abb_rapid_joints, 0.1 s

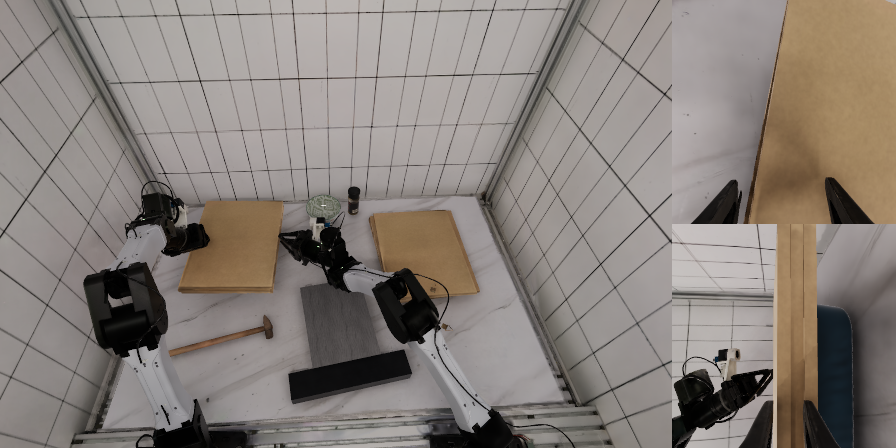R joints 36 156 113 38 -27 87, 527 169 93, 46 88 -8, -1 -9 -100, 24. L joints 17 118 94 -36 13 -1, 497 417 112, 53 -8 -84, 19 -96 22, 59. Camera -113 1 919, 65 1 -76, 2 -100 0
T_ROB_R: MoveAbsJ [35.9,156.2,113.0,38.1,-26.7,86.5], vmax, fine, tool0;
T_ROB_R: g_MoveTo 24.0;
T_ROB_L: MoveAbsJ [17.2,118.1,93.9,-36.3,13.4,-1.4], vmax, fine, tool0;
T_ROB_L: g_MoveTo 59.2;

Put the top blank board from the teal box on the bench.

T_ROB_R: MoveAbsJ [36.0,156.1,113.4,38.1,-26.9,86.5], vmax, fine, tool0;
T_ROB_R: g_MoveTo 23.7;
T_ROB_L: MoveAbsJ [16.6,118.2,94.1,-36.4,13.3,-1.5], vmax, fine, tool0;
T_ROB_L: g_MoveTo 60.1;
